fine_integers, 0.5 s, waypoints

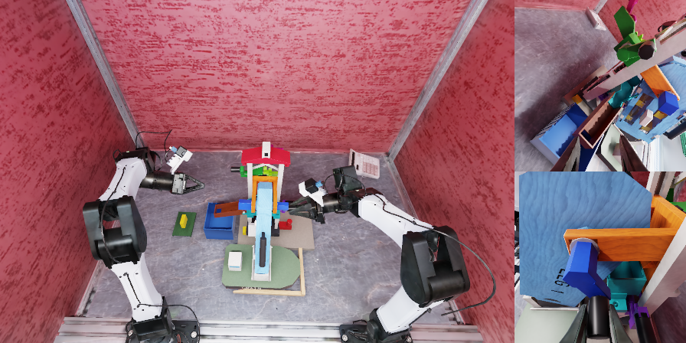R 319 -72 197, 0 94 -33, 100 0 -2, 19. L 392 233 215, 18 -90 -41, -62 -42 66, 38. Camera -122 37 898, 65 1 -76, 2 -100 1
31856,-7190,19725,-14632,-14349,-10161,1915,39171,23324,21466,19648,-5690,6065,3826

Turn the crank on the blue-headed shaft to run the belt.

27568,-7158,20973,-14957,-14415,-10246,1634,36836,26687,18864,20458,-10581,6448,3782
